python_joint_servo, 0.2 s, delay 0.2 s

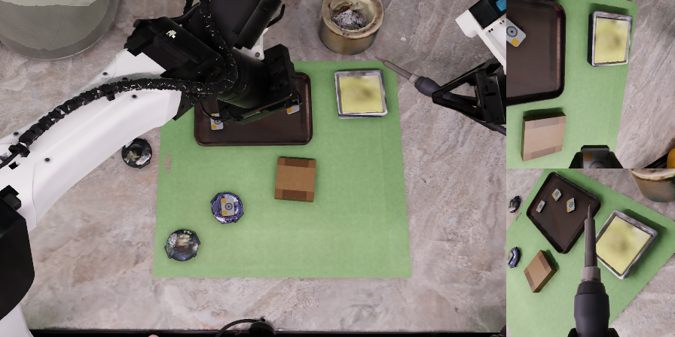R joints -11 106 72 -56 -52 -44, 350 -240 124, 17 76 -62, 61 -58 -55, 18. L joints -38 109 88 -40 19 -52, 333 -34 146, 16 -54 -82, 10 -82 56, 17. Camera 0 5 859, 32 1 -95, 0 -100 -1
right.servo_j([-0.189, 1.842, 1.261, -0.976, -0.899, -0.764])
right.gripper.move(0.018)
left.servo_j([-0.658, 1.905, 1.541, -0.697, 0.331, -0.914])
left.gripper.move(0.017)

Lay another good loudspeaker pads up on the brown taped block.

right.gripper.move(0.000)
left.servo_j([-0.820, 2.133, 1.753, -1.043, 0.078, -1.006])
left.gripper.move(0.010)
